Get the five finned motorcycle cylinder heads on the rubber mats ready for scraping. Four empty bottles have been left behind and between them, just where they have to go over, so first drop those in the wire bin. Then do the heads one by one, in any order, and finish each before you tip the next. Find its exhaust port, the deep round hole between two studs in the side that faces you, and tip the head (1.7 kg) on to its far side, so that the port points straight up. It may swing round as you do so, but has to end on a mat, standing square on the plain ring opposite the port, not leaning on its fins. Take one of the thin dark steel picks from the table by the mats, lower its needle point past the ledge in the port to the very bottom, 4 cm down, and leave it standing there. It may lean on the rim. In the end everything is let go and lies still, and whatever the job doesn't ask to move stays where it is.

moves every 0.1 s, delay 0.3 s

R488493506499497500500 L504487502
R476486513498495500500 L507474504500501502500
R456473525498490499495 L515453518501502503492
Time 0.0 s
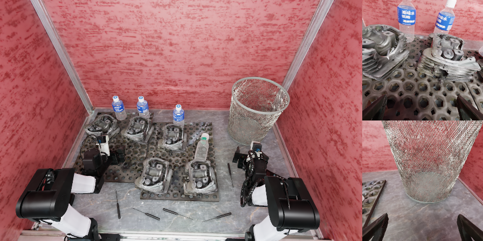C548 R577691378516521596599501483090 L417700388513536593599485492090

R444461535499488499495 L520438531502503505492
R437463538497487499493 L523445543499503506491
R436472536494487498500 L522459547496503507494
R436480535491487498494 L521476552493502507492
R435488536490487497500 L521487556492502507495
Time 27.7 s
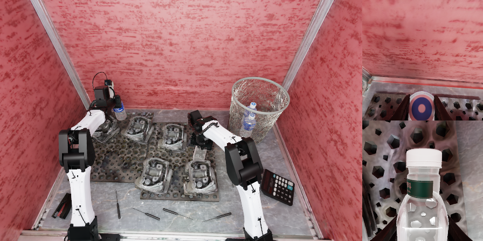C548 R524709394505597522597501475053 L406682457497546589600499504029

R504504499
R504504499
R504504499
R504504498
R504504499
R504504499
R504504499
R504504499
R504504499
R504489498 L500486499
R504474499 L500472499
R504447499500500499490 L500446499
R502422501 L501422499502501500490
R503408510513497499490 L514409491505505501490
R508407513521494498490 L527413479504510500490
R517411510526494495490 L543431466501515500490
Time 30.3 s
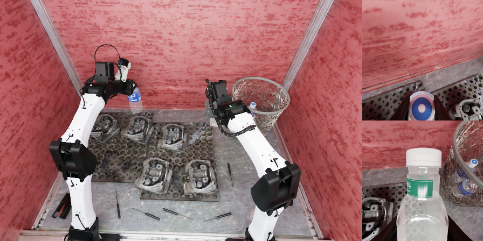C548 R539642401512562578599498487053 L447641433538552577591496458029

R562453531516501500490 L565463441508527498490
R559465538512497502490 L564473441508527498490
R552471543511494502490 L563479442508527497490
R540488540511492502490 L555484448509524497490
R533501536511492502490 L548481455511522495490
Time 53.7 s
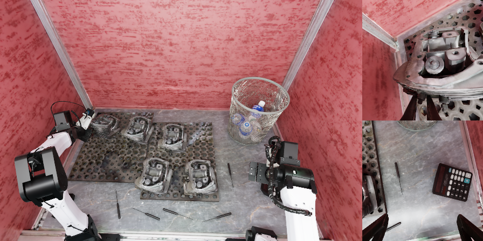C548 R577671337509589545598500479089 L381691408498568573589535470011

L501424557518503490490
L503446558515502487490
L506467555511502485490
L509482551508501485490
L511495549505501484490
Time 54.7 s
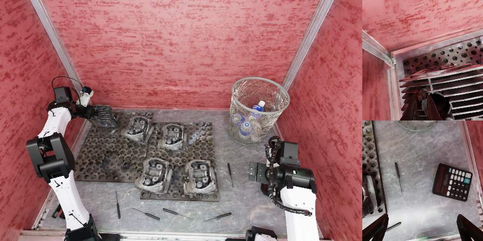C548 R577671337509589545598500479089 L382681433514570570596509472011

L501535514493497491490
L499537509492497493490
L499538505492497495491
L496521500495498498527
L494504496498498501527
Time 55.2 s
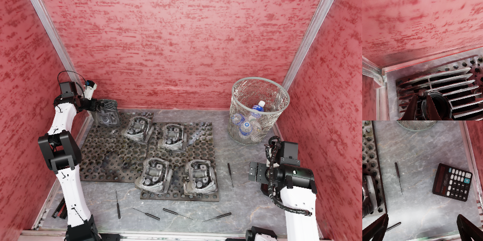C548 R577671337509589545598500479089 L386681446523563574595500470010

L494499494499499501520
L493492494500498501500
L491483488502498500500
L490474483505498500500
L490469478506498500500
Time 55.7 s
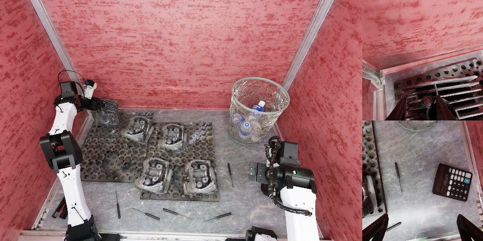C548 R577671337509589545598500479089 L386681447525563574595498470035

L488465478507498500500
L487471485506498501500
L487482490504498501500
L488492492
L490498492
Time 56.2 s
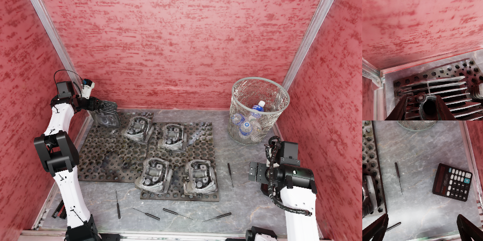C548 R577671337509589545598500479089 L387675443527559576595497469035

L489498492499497501500
L489497492500497501500
L490495493500497501500
L493494495
L496494499
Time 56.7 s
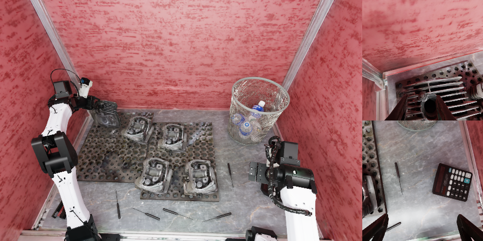C548 R577671337509589545598500479089 L386673442527557577595497469035

L499497500
hold
hold
hold
hold
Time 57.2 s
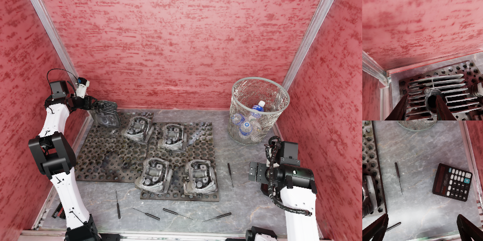C548 R577671337509589545598500479089 L384671440525557578596498471035

hold
hold
L506497488498504503500
L512493475496509507500
L522488453493516514500
L529485436491523519500
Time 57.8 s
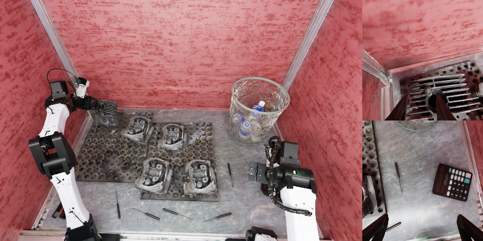C548 R577671337509589545598500479089 L384671440524557578596499471035

L534491425490528522500
L536501421488531524500
L537516420486533524500
L535525421485534524500
L536531423485536523500
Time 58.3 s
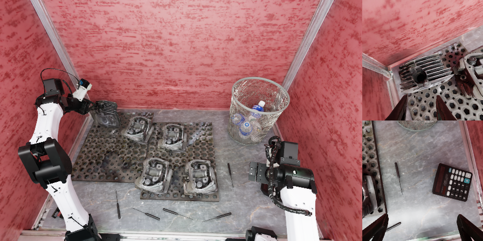C548 R577671337509589545598500479089 L390662422527566570587515453035

L536532423486536523500
L534532424488537522500
L533531425488537522500
L531531427489538522500
L530532428489538521500
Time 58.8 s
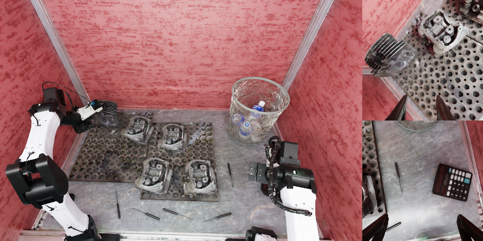C548 R577671337509589545598500479089 L401666393528582551555530422035

L528535428489537521500
L527536429489537520500
L526538430488537520500
L524540431488537519500
L522544431488537519496
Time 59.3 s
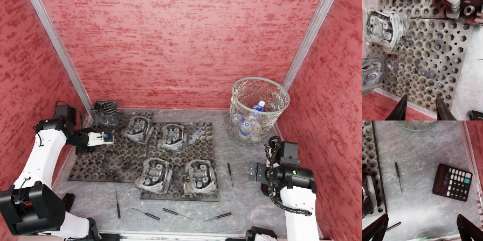C548 R577671337509589545598500479089 L414675364521592532501533405035

L520546431488536519500
L519549432488536519500
L518550434488535519500
L514549441489531518500
L510546449491526517500
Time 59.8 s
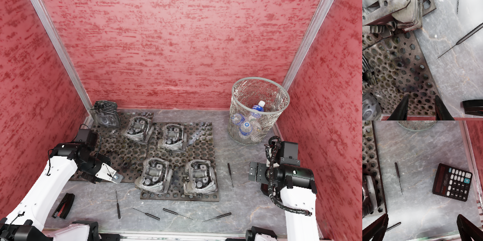C548 R577671337509589545598500479089 L425687342511597520455523414032

L505537461493518514500
L502530470494512511500
L497518482495505508500
L495512488495501506500
L493508491495499505500
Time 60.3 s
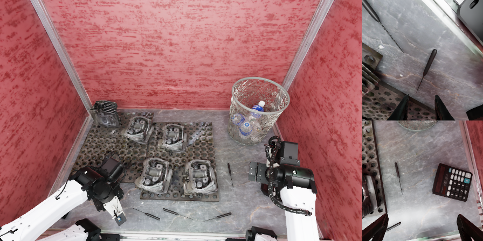C548 R577671337509589545598500479089 L434705321498599512419505441032

L493508490495499504500
L493508488494499504500
L493508488494499504500
L494506489494500504500
L495504491495500503500
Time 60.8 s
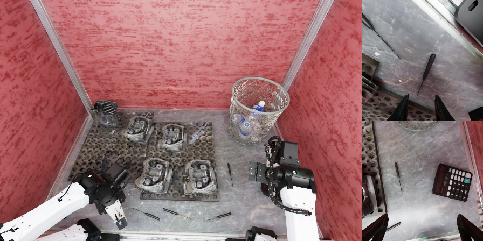C548 R577671337509589545598500479089 L434706321496599513419505442032

L496503493496500502500
L497501495
L499501497
hold
hold
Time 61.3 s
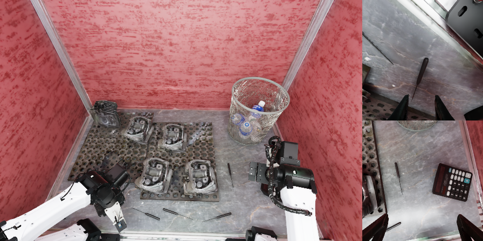C548 R577671337509589545598500479089 L432707319493599509419500442032

hold
L502513500503499502500
L503526501506499504500
L503533503507499504500
L505530509509497503500
L507520514510497499500
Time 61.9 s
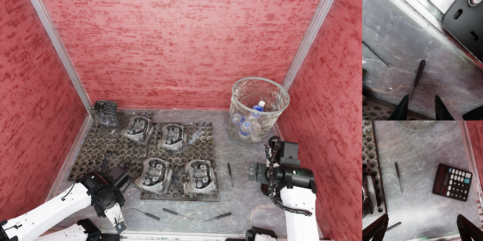C548 R577671337509589545598500479089 L432711316490599507418496443032

L509514515509497498500
L508508514508498497500
L506507511506499498500
L505503509505499498500
L504502508504500498500
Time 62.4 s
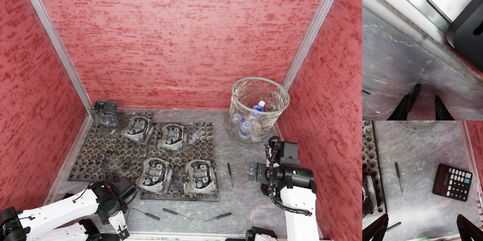C548 R577671337509589545598500479089 L431721316486598511419495441032

L504502507503500498500
L504502507503500498500
L504502506503500499500
L504502506503500499500
L503502505
L502501503
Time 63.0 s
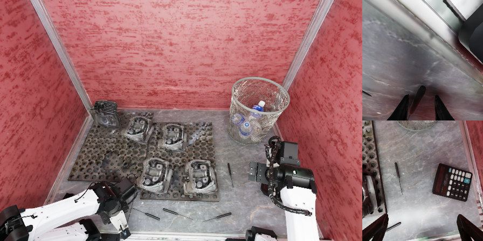C548 R577671337509589545598500479089 L432721317487598513420497441031

hold
hold
hold
hold
L500501499500500500468
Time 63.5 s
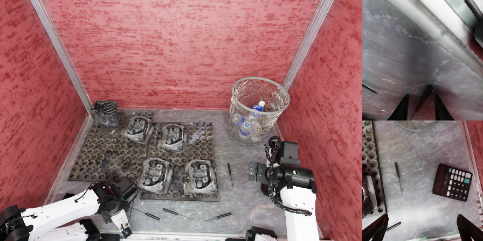C548 R577671337510589545598500479089 L433721319488598515420499440031

L500501500500500500468
L500499498499500500489
L499499498499500500492
L499499498499500500492
L499500497499500500492
L499484498
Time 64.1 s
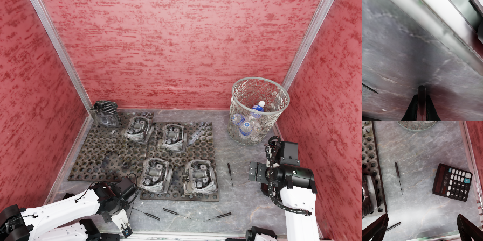C548 R577671337510589545598500479090 L433721319488598516420500440009

L499469498
L497453510502494495492
L497442524505488490492
L492447537508480484492
L490454543509477481492
L492460547510476478492
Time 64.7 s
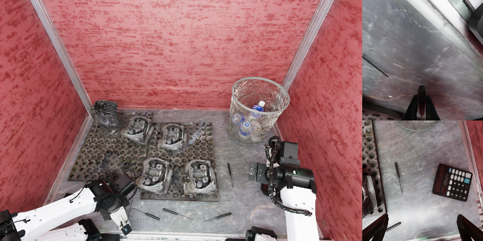C548 R577671337510589545598500479090 L433711323491598519425506435009

L497459553513477476492
L501457560516476475492
L502454564519475474492
L501452566520473473492
L500450568521471472492
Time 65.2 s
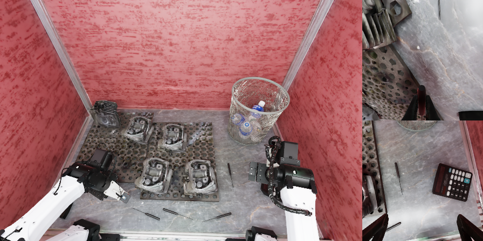C548 R577671337510589545598500479090 L427699339503596526455525414009

L499448569521470472492
L498446571522469472492
L496444572523468472492
L493442573523466472492
L491439573524466472492
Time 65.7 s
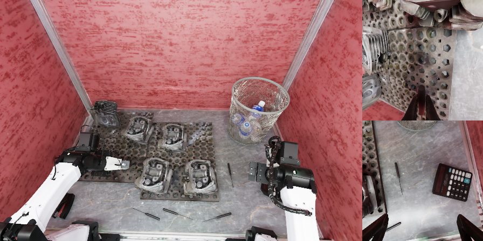C548 R577671337510589545598500479090 L425688361516587546499547412009

L490437574524465472492
L487435573525464472492
L485434573525463473492
L484433572525463473492
L484431572526463474492
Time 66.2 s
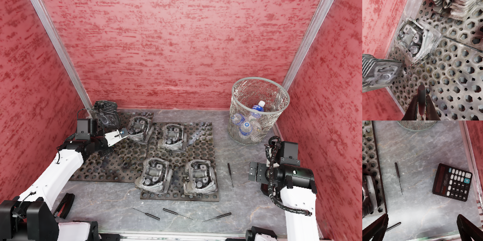C548 R577671337510589545598500479090 L423677384517573567548553430008

L484430570526463474492
L483430568526463474492
L483433561525465476492
L483437554524467478492
L485446540520473482492
